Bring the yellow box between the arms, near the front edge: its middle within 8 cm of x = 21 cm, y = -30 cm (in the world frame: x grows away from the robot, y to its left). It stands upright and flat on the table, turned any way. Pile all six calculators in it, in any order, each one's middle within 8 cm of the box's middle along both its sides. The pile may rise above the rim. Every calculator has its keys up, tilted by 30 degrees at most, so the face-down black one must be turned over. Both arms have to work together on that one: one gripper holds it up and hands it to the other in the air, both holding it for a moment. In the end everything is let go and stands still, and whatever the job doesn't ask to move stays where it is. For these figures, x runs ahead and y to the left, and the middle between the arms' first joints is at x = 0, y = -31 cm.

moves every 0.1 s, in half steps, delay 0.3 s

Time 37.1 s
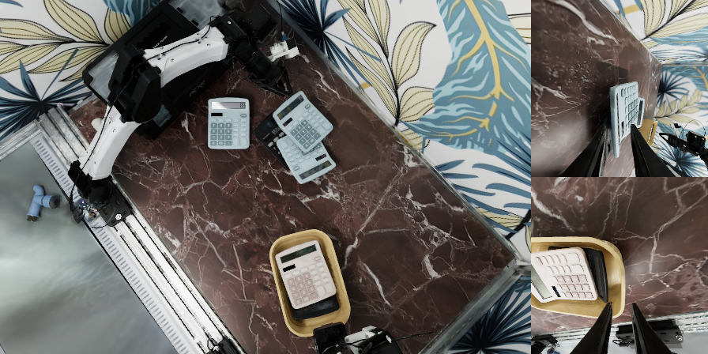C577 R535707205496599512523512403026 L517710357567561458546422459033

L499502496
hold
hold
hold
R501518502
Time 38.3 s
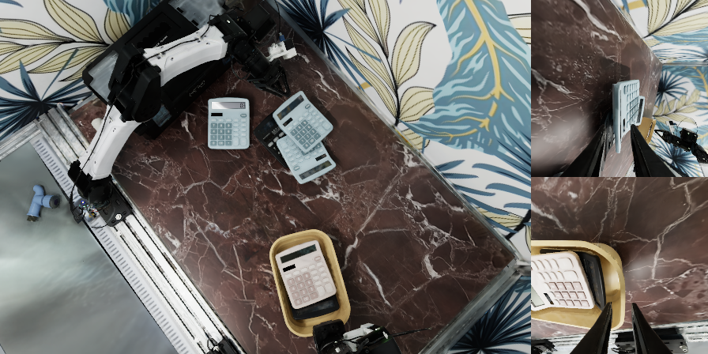C577 R535713205496599512523512403025 L515710357566561457548421461033

R495520504
R493516500
R492514499500500500492
R488514497500500503492
R488512497500500503477
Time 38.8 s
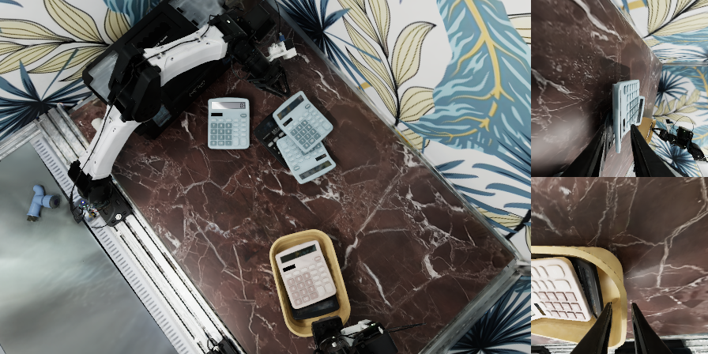C577 R536717206497599512523513403025 L515710357566561457548421461033

R489508498500500503481
R490504497500500503494
R490504497500500503495
R490502497500500503495
R490502497
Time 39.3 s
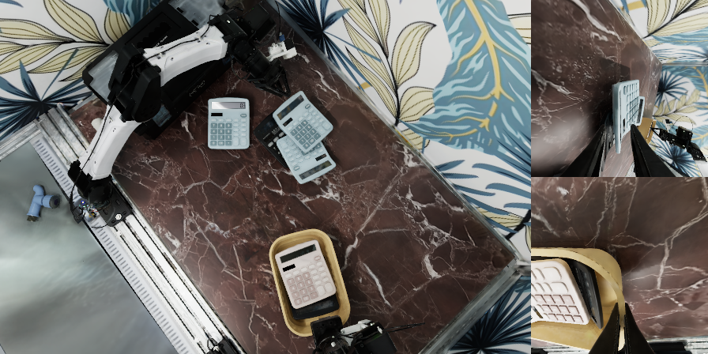C577 R536718206498599512523512403005 L515710357566561457548421461033

R471502511
R450500524
R429500539
R421500545
R442500532
R442500532500508503495
R439500535498508501495
R444500528498506501495
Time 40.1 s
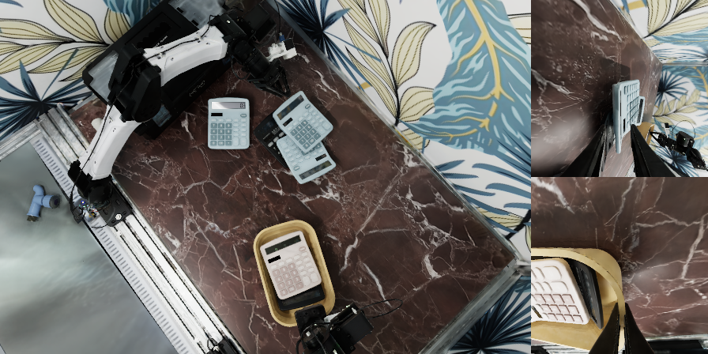C577 R526718213498599512526512404005 L515710357566561457548421461033

R441500528500506503495 L508506497502500503500
R439500532500510503495 L517512493505498504500
R447500526500508503495 L515512494505498504500
R441500531501508502495 L521514492
R437498533500510500495 L520520490
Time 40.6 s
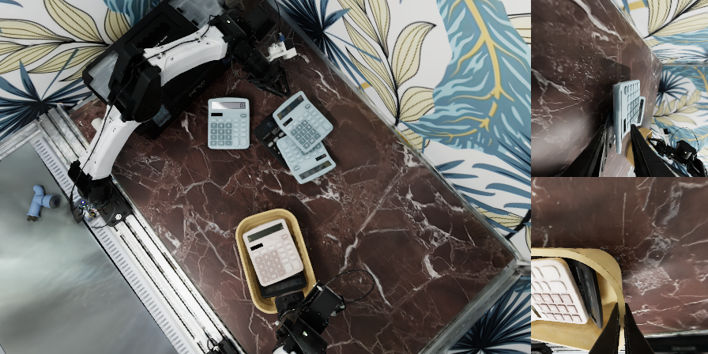C577 R515718220498599512526512404005 L515711357566562458548422461033

R446498527498508501495 L516520495
R443500531500508503495 L518520494
R444500535500510503495 L520522493
R455498533498508501495 L518518494
R447498539498506501495 L515516494
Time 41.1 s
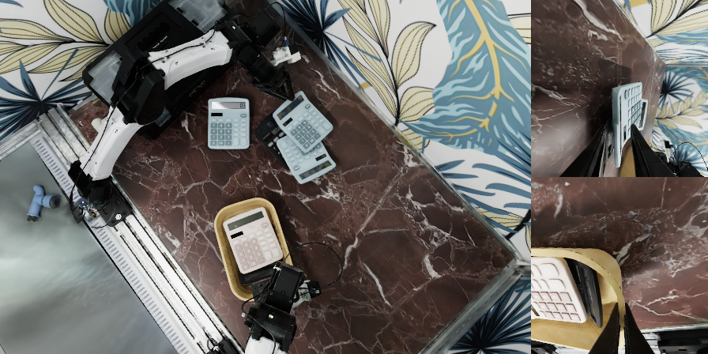C577 R502718227497599511527512404005 L518713355565564459549423459033

R443498544500508500495 L513512498
R453498537501506502495 L510508500
R459498532501506502495 L508506501500498500494
R465498530501508502495 L508504501500498500494
R463498531501506502495 L507504500500498500491
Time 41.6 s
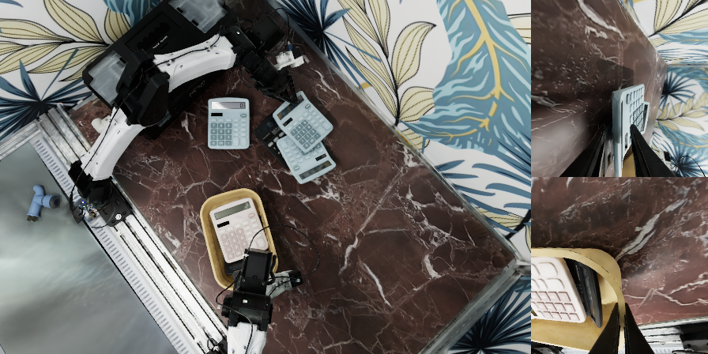C577 R491718234498599511526511404005 L521715354565564459550423459033

R465498533 L507504500500500500494
R478500524 L504504499500500500475
R487502517 L504504499500500500478
R494502512 L501500502502500499488
R495504511 L501498502502500499488
